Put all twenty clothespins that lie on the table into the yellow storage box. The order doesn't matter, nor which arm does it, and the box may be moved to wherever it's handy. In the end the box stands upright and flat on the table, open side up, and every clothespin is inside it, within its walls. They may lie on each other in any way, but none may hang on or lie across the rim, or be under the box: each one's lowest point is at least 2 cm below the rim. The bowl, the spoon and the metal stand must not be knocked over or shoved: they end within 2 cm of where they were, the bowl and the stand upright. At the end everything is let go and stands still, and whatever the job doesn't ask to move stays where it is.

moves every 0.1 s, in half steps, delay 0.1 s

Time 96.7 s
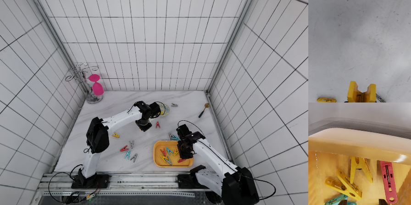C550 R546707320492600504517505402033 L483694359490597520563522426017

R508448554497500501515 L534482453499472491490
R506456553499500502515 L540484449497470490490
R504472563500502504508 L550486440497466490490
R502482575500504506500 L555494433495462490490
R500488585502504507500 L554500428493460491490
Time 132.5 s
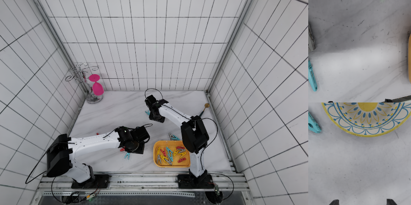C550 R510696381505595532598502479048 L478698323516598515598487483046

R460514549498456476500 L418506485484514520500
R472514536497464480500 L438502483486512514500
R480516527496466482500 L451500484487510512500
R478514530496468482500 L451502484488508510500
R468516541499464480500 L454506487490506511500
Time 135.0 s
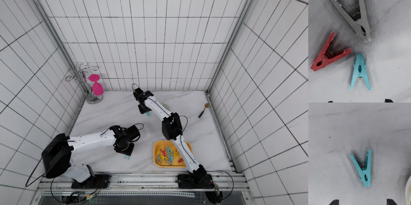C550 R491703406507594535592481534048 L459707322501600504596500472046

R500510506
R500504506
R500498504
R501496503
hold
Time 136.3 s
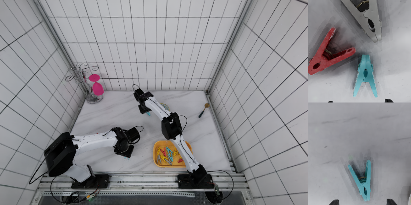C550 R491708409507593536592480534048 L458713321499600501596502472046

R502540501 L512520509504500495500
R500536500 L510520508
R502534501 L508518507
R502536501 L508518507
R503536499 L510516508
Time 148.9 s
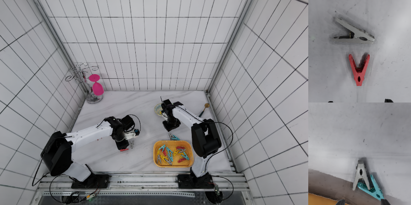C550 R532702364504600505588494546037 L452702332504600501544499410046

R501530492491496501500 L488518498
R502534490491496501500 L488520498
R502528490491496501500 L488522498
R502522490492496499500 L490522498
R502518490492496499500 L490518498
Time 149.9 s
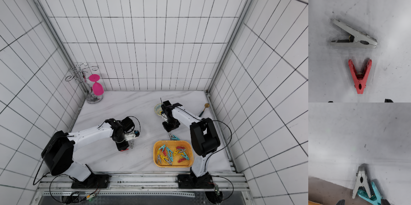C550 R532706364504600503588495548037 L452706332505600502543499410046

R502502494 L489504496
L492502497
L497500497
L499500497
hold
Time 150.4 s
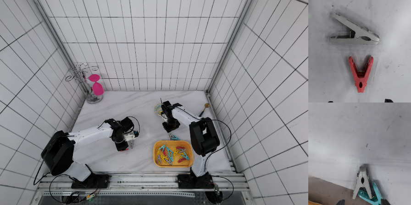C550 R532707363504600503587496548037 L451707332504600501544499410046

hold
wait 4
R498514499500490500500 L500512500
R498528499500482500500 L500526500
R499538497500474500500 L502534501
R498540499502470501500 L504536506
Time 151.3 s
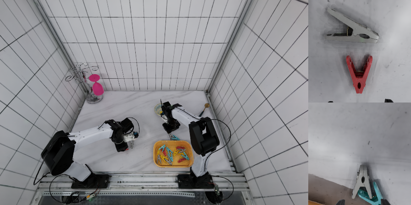C550 R532709362504600500585496552037 L450709331503600500544499410046

R494530504506476502500 L507534509
R492524510505484504500 L507530509
R492520510506490502500 L507526509
R494522511506494502500 L507522509
R495522507504496501500 L507522509
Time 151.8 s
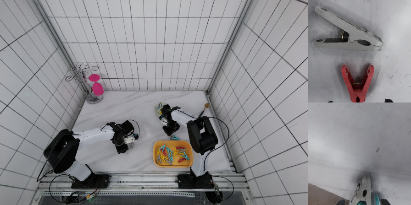C550 R532714362504600500579496561037 L450714331503600500544499410046

R496520505 L505522508
R495520507 L504522506
R496520505 L504522506
R496514505 L504516506
R494508504 L504512506
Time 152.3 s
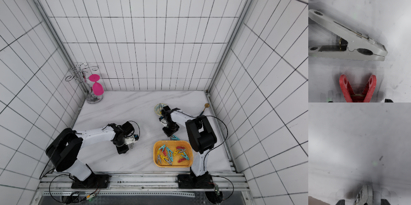C550 R532718362504600500579496562037 L450718331503600500544499410046

R496504505 L504508506
R496502505 L502506505
R497502503 L503506503
R497502503 L501506503
R497502501 L501506503
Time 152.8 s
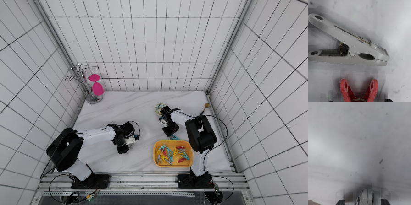C550 R532718362504600501579496562037 L450718331504600501544499410046

L501504503
hold
hold
hold
hold
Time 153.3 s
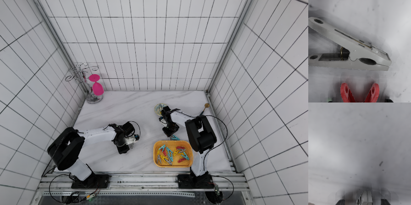C550 R532719363504600502578496562037 L451719332504600501544499410046

R500500500500500500464 L498500499500502500460
R500500500500500500464 L500500500500502500460
R500500500500500500485 L500500500500502500473
R500500500500500500485 L501500498500500500485
R500500500500500500485 L499500497500500500485
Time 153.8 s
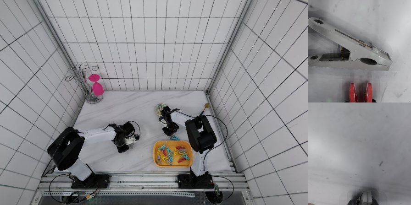C550 R532719363504600502578496562016 L451719332504600501543499410016

L500500500500500500485
R500486500 L500482500
R500470500 L501464498
R500442500 L512432496501490498490
R500414500504498501490 L529404496504482495490
R507392492507496505490 L558392494505470491490
R515384476507494505490 L573396480503464491490
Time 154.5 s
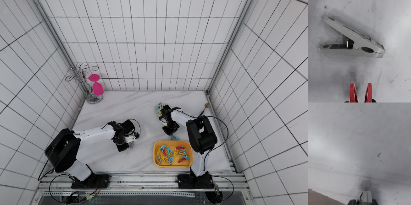C550 R532713362504600501578496562016 L453711332504600502547500412016

R519402466503494503490 L565418473500462494490
R517422466 L551436472498462495490
R513452477 L527458480496470499490
R505470487 L511474487496480499490
R501476496 L505484491496488499490
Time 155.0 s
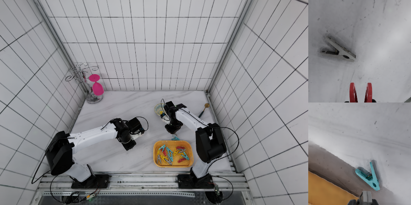C550 R534700357503600503576496565016 L464699329507600505561500421016

R499478502 L507488494498492499490
R499478504 L508488496499494497490
R498478506 L510488497
R496480505 L509490499
R497484503 L509492499
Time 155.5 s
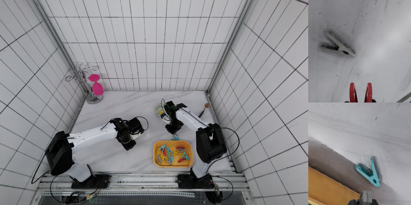C550 R534698357502600503576496565016 L464698329507600505564499423016

R500492500 L504496500
hold
hold
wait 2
L517486500503494499490
L532474499503488499490
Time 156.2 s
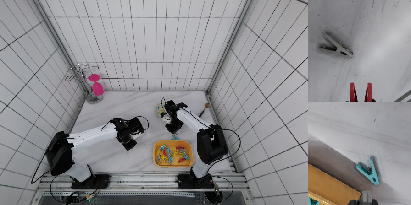C550 R534697357502600504576496565016 L464697329507600504564499424016

L549472499506474496490
L553482500506460496490
L552496498505450498490
L555502501505446498490
L557504506508442496490
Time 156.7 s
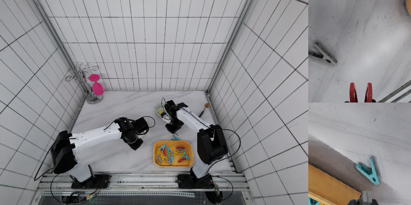C550 R534697357502600504576496565016 L477692327511599508577497437016

L559504509509440493490
L560504511510440491490
L563502515512440490490
L565502515512440490490
L567502516513440488490
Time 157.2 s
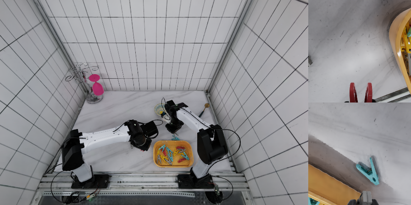C550 R534697357502600504576496565016 L488692326511598513592494462016

L565504515511440487490
L564504517511440487490
L564504517512440485490
L564504517512440485490
L563508515510440485490
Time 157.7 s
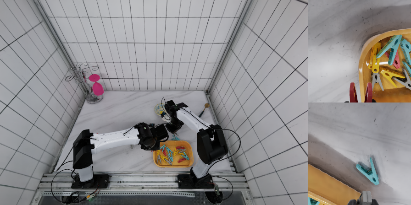C550 R534697357502600504576496565016 L502692326514597521599487493016

L562510517510442485490
L558520517510442485490
L554528516511442483490
L537546516509442482490
L523558517510442480490
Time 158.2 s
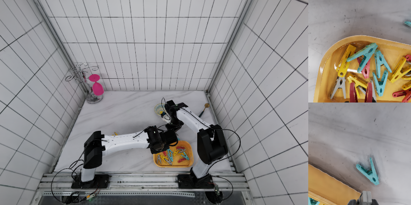C550 R534697357502600504576496565016 L515696325515595528593477528016

L509568521510444480490
L501578520510444480490
L502572518509454482490
L506564517508462484490
L506544517509474488517
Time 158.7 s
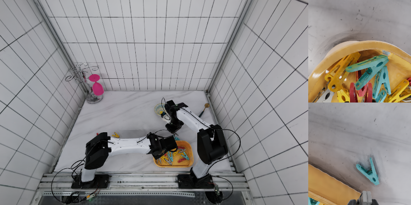C550 R534697357502600504576496565016 L515706326516593533580468551016

L505530517508484495517
L499518515509492499514
L496516511508494501500
L492492510507496505500
L488470508506496507500
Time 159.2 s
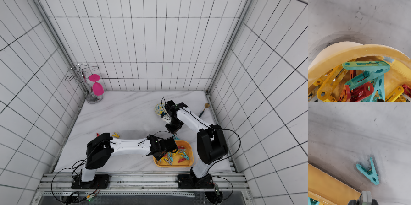C550 R534697357502600504576496565016 L517708327519592536573463557031

L481442510502496505500
L479418511500496504500
L472410513499496504500
L454422515497494503515
L437440521493492502515
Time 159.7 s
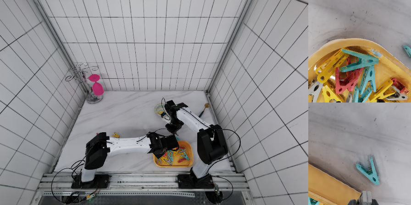C550 R534697357502600504576496565016 L516699328517592536573464558035

R498494482 L420468526490490505508
R496486464502502501490 L414488526489492507500
R494486440504506501490 L409502522486494508500
R492488424508510503490 L406504523487494506500
R491494416508514503490 L406500525486494503500
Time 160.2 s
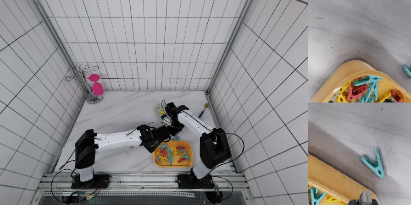C550 R535697351501600504576496564016 L503695334512594532569469566046

R493498444506514502490 L434494518491498501500
R491502450506516502490 L437494515491500501500
R492506446506518502490 L432500515489500502500
R493512440506516502490 L426504515488498504500
R493508450508516503490 L429500519490498503500
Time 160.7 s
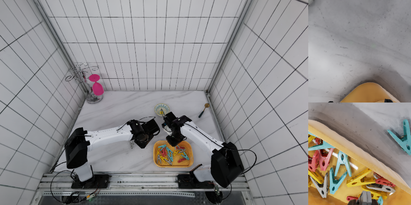C550 R534697336500600506579496561016 L489696339509596526565474572046

R494526459508520503490 L428498516490500503500
R494546459508520501490 L419500517489498502500
R495554462510520502490 L417502518488498504500
R491556473512520502490 L415502517488498504500
R488558485515522506490 L416504514485498505500
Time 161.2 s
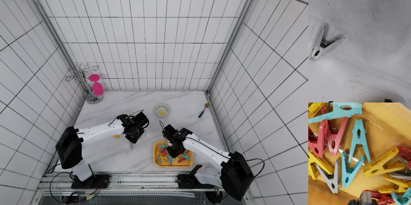C550 R535705323501600506583496556016 L475697345506598521560479577046

R487556500515520506490 L417504512485498505500
R488550510513516505490 L419502511488500504500
R483526522512512507517 L417502510486500503500
R483510522511508504517 L413502510486500503500
R487502519509506503515 L417502510485500505500
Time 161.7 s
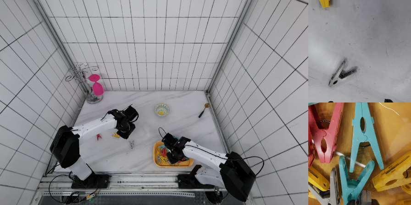C550 R535715319500600509587496549025 L460698351503599515555486582046

R493500514508504501500 L438502500490502505500
R496502511506504500500 L460502492490506503500
R498478510 L457502495490504503500
R499456508503502497500 L442504502488500504500
R501432526498492495500 L436504506490498505500
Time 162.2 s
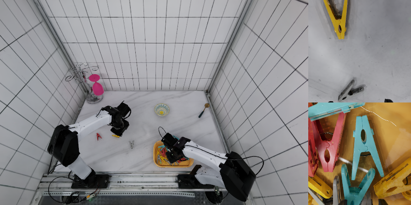C550 R534715321499599512588495547032 L450698355501599510553491584046

R500418545495484492500 L440506506490498505500
R508424552489480490500 L452506503490502505500
R515440546480470484515 L454506504488502504500
R518450543475462482515 L453508506488500504500
R516464544471456481508 L459510506490500503500
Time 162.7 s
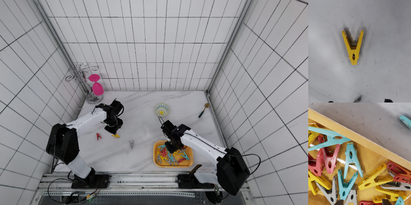C550 R533701332502600509585493553043 L439699358498600506549496587046

R515476546468452484500 L464512504491502501500
R515486546467450486500 L477518500493502502500
R517490547467450486500 L484520498493502502500
R514492548466450487500 L491522497496502500500
R516492549464452489500 L491524495
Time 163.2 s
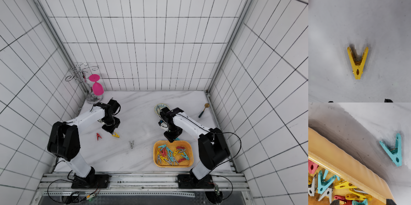C550 R533699346511599495569496572047 L434701359497600503548499588046

R519496546464454489500 L491526495
R521496540463456491500 L492528493496502500500
R521500529465460491500 L491528495
R520500522467464492500 L492530493496502500500
R521506508469470493500 L492522493
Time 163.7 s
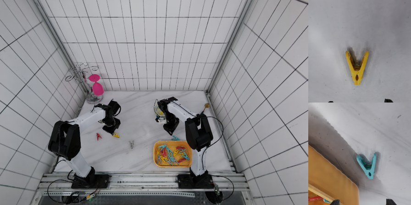C550 R533701359519597483550506586047 L434704359497600503548498588046

R521508501472474494500 L492516493
R521512491476480495500 L492512493
R518512487480484497500 L492512493495502502500
R514510484482488497500 L493512491493502502500
R515512482484492496500 L493510491494502500500
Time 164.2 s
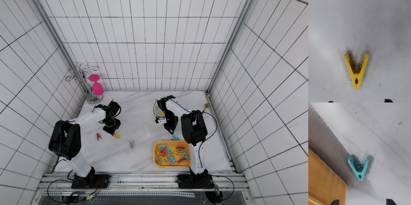C550 R534704361524594476539513591047 L434706360497600503548499587046

R516514480486494497500 L494506493
R516516480486496497500 L496502494
R513518481488496498500
R512518485490496498500 L501498496
R509514486490496498500
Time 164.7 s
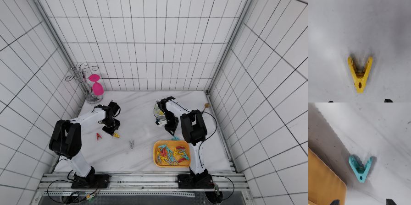C550 R536706360525593474537515591047 L433707359497600502549500587046

R509510488492498499500
R508506490492498499500
R509504488492498499500
R509502488492498499500
R509502488490498498500
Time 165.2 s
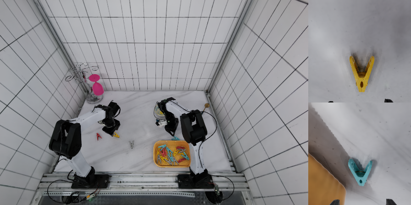C550 R536708359525593474537516592047 L433707358497600501549501587046

R508500490492498499500
R506500489492498497500
R503500491494500498500
R501500492
R500500494
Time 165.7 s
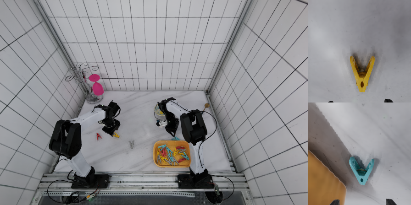C550 R537708359525593472536518591047 L433707358497600501549501587046

R499498497
R499500497
R500500500
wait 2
R503512497 L501514503
R509526493 L501528503
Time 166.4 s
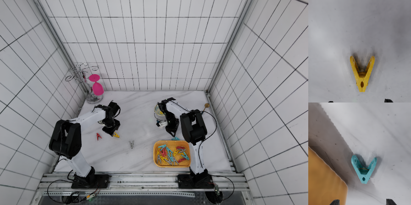C550 R537708358526592471536519591047 L433707358497600501549501587046

R512534492 L501538503
R509534499 L500544500
R506528507508498503500 L501540503
R503524510509498503500 L502534505
R502520511509498503500 L502530507
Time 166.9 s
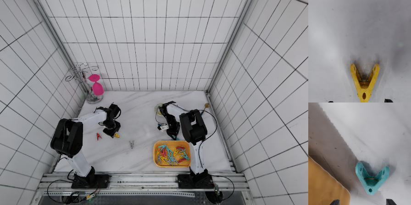C550 R539714354527590467537522590047 L433712358497600500549502587046

R502518511509498503500 L500528504
R504516512509498503500 L501528503
R505516510508498503500 L499526502
R505514510508498503500 L499528502
R503514510508498503500 L499528502
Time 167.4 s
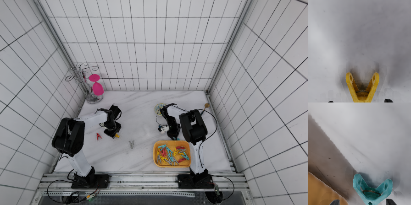C550 R540717353527591468537521590047 L433716358497600501549501587046

R501512509508498503500 L499522502
R500506511508498503500 L499516502
R500502513508498503500 L499512502
R500500513508498503500 L500510500
R500500513506498502500 L498512499
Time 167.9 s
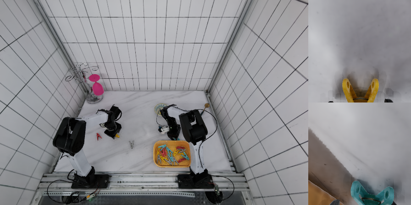C550 R541719353527591468537521590047 L433718359497600501549500587046

R500500511506498502500 L499510497
R500498511506498502500 L499506497
R500498511506498502500
R500498511506498502500
R498500510
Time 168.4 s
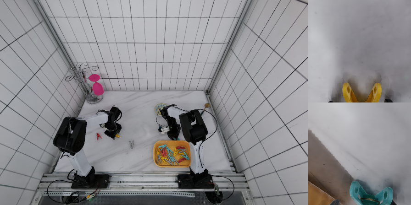C550 R541719353526591469536521591047 L433719358497600501549501587046

R497498508
R498498506
hold
hold
hold
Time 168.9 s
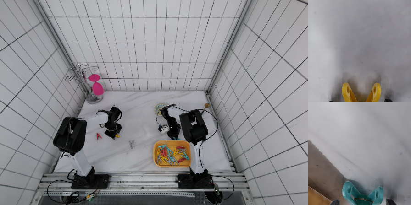C550 R541719354526592471536519592047 L433719358497600501549501587046

R500498496
R500498496
R500498496498500499460 L500500500501500503460
R500498496498502499460 L500500500499500502460
R500498496498502499474 L499500502501500503474
R500498496498500499484 L497500501502500501484
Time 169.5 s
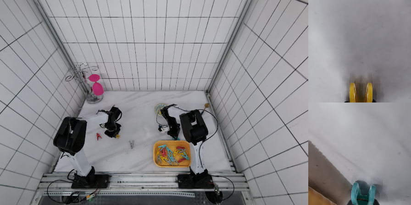C550 R541719355526592471536518592017 L433719358497600501549501587016

R500498496498500499484 L497500501502500501484
R500498496498502499484 L497500501500500500485
R500486496 L499482502
R501472496 L500464500
R501448498501500503490 L510432495502504501490
R499426502 L521402495505506498490
R496408505510498508490 L543388486506510496490
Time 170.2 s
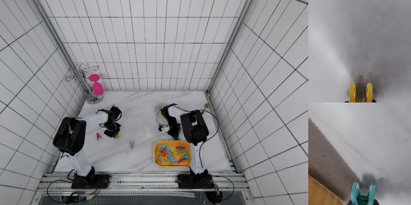C550 R541716354526592471536519592017 L433716358497600499550502587016

R497402501510496512490 L564392472505514493490
R500416494507496511490 L563416463500512494490
R499432491505496510490 L553434462498508495490
R498462493500496506490 L531454473
R498482495 L516466485
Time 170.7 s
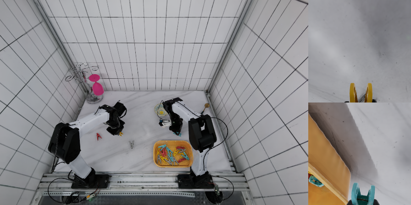C550 R541700354521596479534513593017 L444701354498600503558498582016

R496492500 L509476493
R494494504 L507478498502498494490
R496494505 L508478501503500492490
R496496505 L510478502503500492490
L510480502502500494490
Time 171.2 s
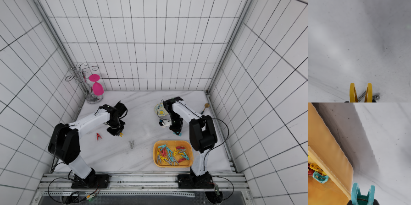C550 R540698354520596479533514593017 L444699352498600502557499582016

L508486503
L503494499
hold
hold
hold
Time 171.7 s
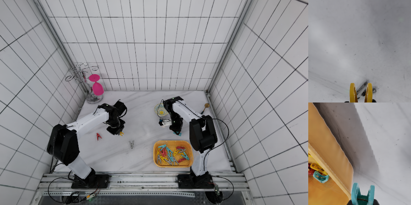C550 R540698354520596479532514594017 L445697353500600503557498582016

hold
hold
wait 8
L522492493503502497490
L543480486504506495490
L568482478507510492490
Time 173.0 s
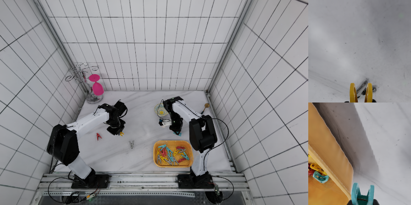C550 R540698354520596478532514594017 L448696351501600503559497581016

L579486476509510488490
L584492474509510486490
L560498488506504489490
L560500488508504490490
L567502486509506488490
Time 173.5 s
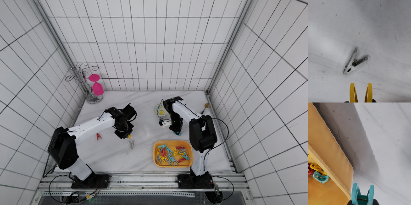C550 R540698354520596478532514594017 L461694346506600508566490575016

L582502481511510487490
L564504488509506488490
L563506491509506488490
L570506490510506489490
L583508484510510489490
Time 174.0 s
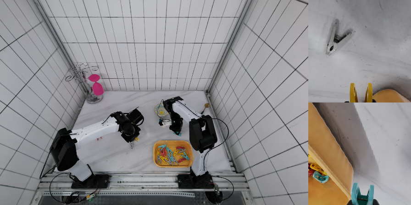C550 R540698354520596478532514594017 L474693341514598512570482569016

L566510488509506493490
L565510496509504493490
L573510499512504492490
L587508496514508490490
L570510496514506492490
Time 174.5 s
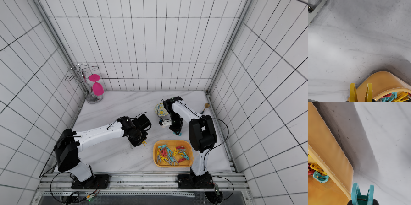C550 R540698354520596478532514594017 L487693335520597515574475563016

L571508499514506492490
L575508500516506491490
L589508495517508489490
L571510499514506492490
L571510499514506492490
